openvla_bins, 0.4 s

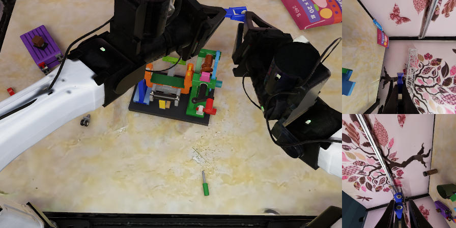R 145 -172 533, -16 -87 47, -23 49 84, 27. L 86 -181 520, 78 -44 45, 21 -49 -84, 7. Camera 712, -1 -41 -91

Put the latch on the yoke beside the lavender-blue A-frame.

129 138 123 126 128 127 74 129 129 128 128 128 128 0
